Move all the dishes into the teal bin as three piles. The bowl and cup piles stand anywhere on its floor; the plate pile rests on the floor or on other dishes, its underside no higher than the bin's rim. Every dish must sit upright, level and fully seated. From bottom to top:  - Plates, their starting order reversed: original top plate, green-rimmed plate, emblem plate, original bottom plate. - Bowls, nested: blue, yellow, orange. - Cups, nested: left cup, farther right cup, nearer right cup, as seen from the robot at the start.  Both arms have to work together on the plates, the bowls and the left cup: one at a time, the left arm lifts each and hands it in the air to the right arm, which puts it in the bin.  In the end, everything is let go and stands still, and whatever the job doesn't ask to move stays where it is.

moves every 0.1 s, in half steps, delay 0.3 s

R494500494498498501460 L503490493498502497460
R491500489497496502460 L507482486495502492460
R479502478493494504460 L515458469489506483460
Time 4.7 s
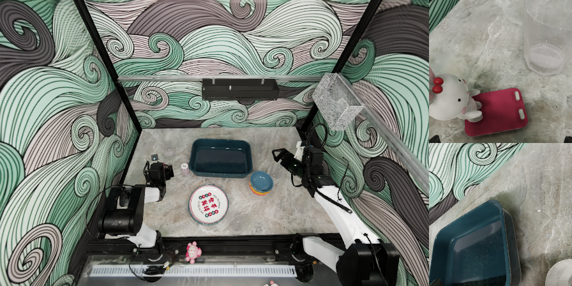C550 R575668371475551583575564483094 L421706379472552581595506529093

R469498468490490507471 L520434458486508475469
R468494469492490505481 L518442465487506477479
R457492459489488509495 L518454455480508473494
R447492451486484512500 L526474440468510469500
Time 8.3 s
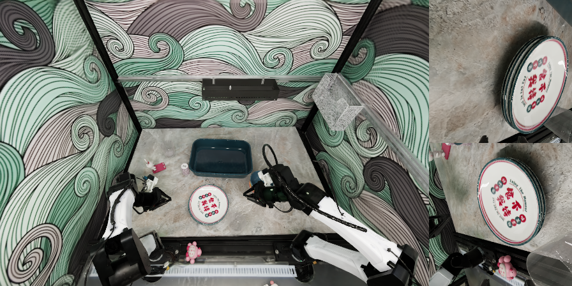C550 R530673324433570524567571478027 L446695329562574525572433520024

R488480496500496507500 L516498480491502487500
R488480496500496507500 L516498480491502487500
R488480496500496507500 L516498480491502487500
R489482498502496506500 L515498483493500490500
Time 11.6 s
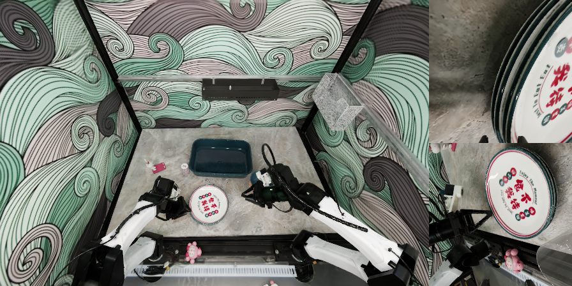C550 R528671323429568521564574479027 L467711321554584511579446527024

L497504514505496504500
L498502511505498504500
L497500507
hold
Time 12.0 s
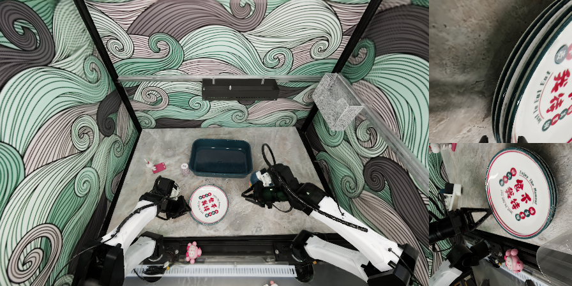C550 R528671323429568521564574479027 L466712323553584512580446527024

hold
hold
hold
L502500499499500498476
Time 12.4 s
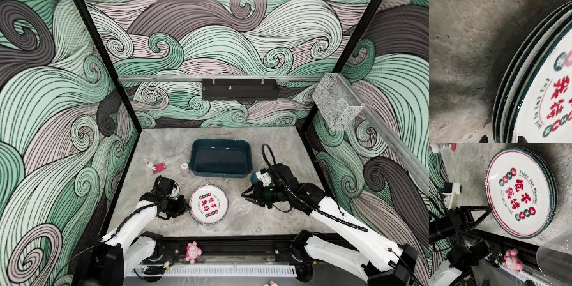C550 R528671323429568521564574479027 L466712324551585515580447527024

L502500499499500498476
L501500497500500500491
hold
hold
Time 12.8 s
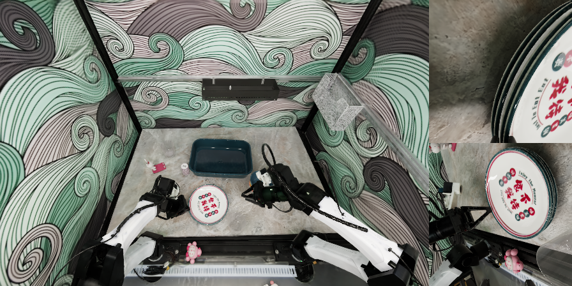C550 R528671323429568521564574479027 L466712324552584515580446527004

hold
hold
hold
hold
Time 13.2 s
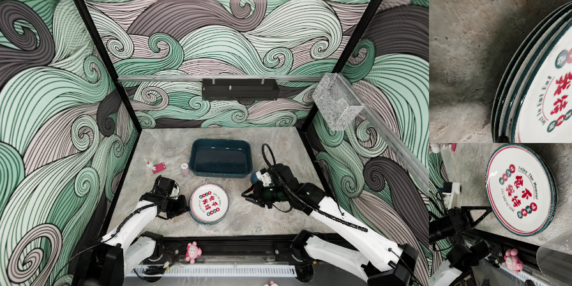C550 R528671323429568521564574479027 L466712324551585515580447527000

hold
L500500500500500500524
L500500500500500500524
L501500502500500500517
hold
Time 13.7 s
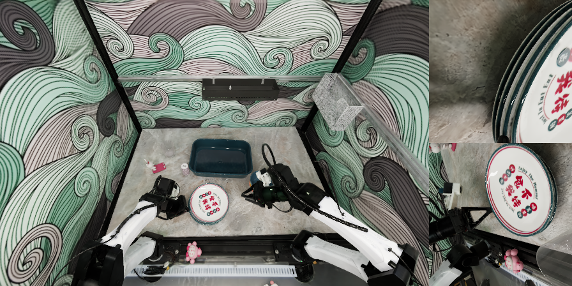C550 R528671323429568521564574479027 L466712324551585515580447527003

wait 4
L494488499
L489476498
L476462496503500491500
L466446503508502483500
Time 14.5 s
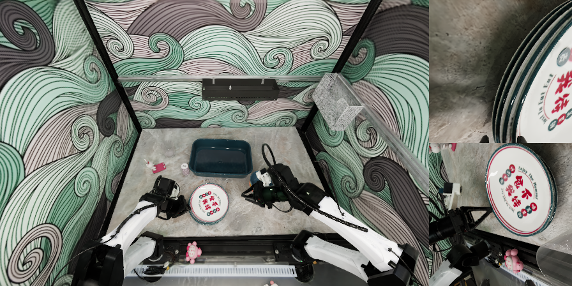C550 R528671323429568521564574479027 L466712324551585515580447527023

L456436502512504471500
L456430495514510462500
L471440488515514464500
L490448485515520469500
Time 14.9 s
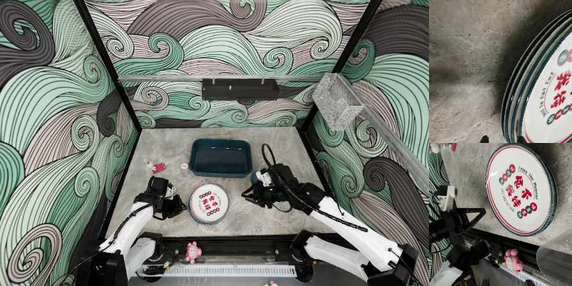C550 R528671323429568521564574479027 L461708324553583517577445531023

L509462485514522477500
L513468491511518483500
L511474498510510489500
L508478502508506490500
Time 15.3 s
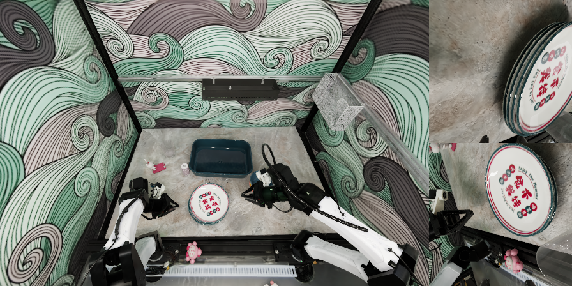C550 R528671323429568521564574479027 L454702324563575521569434530023

L508480505506504491500
L506480506507502493500
L503484505506502494500
L502490503
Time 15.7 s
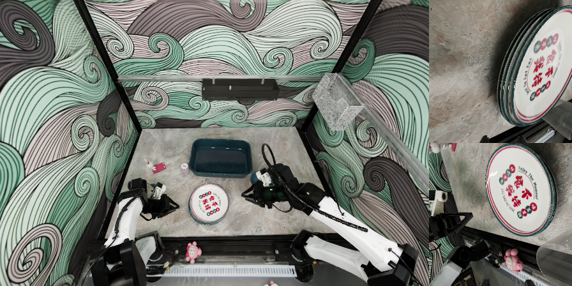C550 R528671323429568521564574479027 L454701322566573519568431525023

L501494502
hold
hold
hold
